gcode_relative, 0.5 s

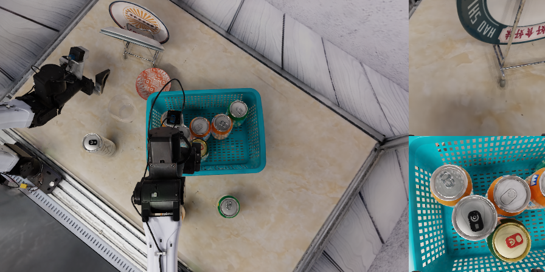R 324 -65 221, 44 27 -86, 53 -85 0, 74. L 382 336 85, 87 13 -48, 11 -99 -6, 88. Camera 277 -188 960, 15 11 -98, 59 -81 0

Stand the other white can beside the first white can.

T1 G91 G1 X5.6 Y3.2 Z-12.2 A0.0 B0.0 C0.0 S73.4
